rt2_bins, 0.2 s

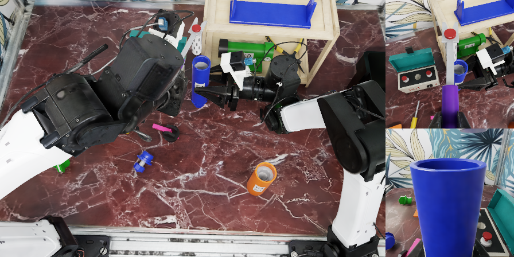R 365 5 153, 11 99 0, 99 -11 0, 39. L 277 60 323, 73 -29 -62, -37 -93 0, 17. Camera -49 19 822, 41 0 -91, 2 -100 1

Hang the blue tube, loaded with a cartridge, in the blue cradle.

0 128 128 128 128 128 128 255 124 123 128 129 128 129 255
